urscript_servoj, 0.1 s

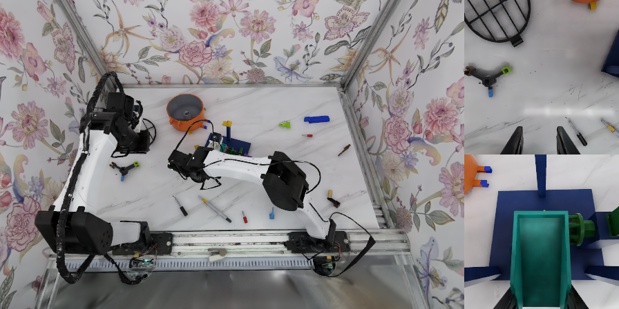R joints 66 126 104 -62 42 84, 279 58 95, 63 -21 -75, -33 -94 -2, 41. L joints -3 75 76 -73 -1 -2, 268 295 211, 31 1 -95, 0 -100 -1, 30. Camera -159 4 903, 50 -1 -87, -1 -100 0
servoj([1.1560, 2.2019, 1.8076, -1.0801, 0.7245, 1.4653]) # right
rq_move(144) # right
servoj([-0.0553, 1.3055, 1.3198, -1.2733, -0.0245, -0.0363]) # left
rq_move(172) # left

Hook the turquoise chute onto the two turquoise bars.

servoj([1.1494, 2.2129, 1.8058, -1.0732, 0.7250, 1.4494]) # right
rq_move(255) # right
rq_move(174) # left
